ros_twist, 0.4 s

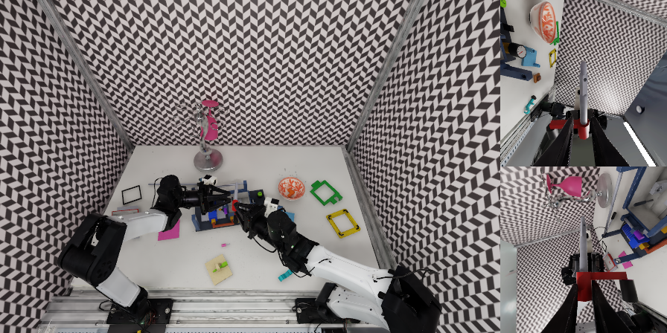R 253 -16 227, 67 73 -16, -27 5 -96, 21. L 304 22 212, 5 -100 -1, 27 0 96, 24. Camera -107 -60 880, 63 0 -77, 0 -100 -1

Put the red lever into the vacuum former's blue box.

right_twist: {linear: {x: 0.000, y: 0.000, z: 0.000}, angular: {x: 0.00, y: 0.00, z: 0.00}}
right_gripper: {position: 0.008}
left_twist: {linear: {x: -0.001, y: 0.041, z: 0.004}, angular: {x: 0.01, y: -0.02, z: 0.01}}
left_gripper: {position: 0.024}
